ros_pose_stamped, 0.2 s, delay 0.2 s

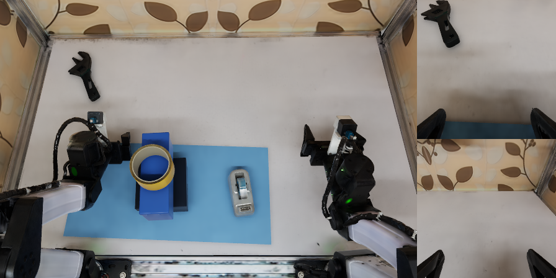R 338 -288 123, 97 0 -23, 0 -100 0, 93. L 357 287 42, 81 0 -59, 0 -100 0, 93. Camera -2 -1 857, 40 1 -92, 0 -100 -1
right_pose: {position: {x: 0.3383, y: -0.2882, z: 0.1234}, orientation: {x: 0.785, y: 0.003, z: 0.620, w: 0.000}}
right_gripper: {position: 0.0932}
left_pose: {position: {x: 0.3570, y: 0.2868, z: 0.0421}, orientation: {x: 0.891, y: -0.002, z: 0.454, w: 0.000}}
left_gripper: {position: 0.0932}

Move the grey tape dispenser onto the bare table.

right_pose: {position: {x: 0.3104, y: -0.2554, z: 0.1213}, orientation: {x: 0.821, y: 0.015, z: 0.570, w: -0.004}}
